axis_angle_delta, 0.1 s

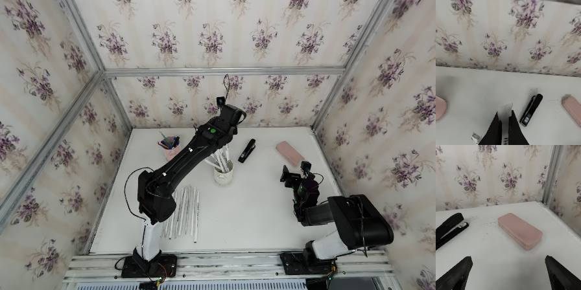R 364 -314 118, 98 -13 -17, -14 -99 -4, 84. L 482 15 307, 87 -5 -49, 1 -99 13, 6. Camera -126 51 877, 65 -1 -76, -2 -100 0

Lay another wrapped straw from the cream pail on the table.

right position: 0.0 0.0 0.0
left position: -3.5 1.2 4.6; rotation: 0.82 -0.33 -0.47 6.6; gripper: 0.4
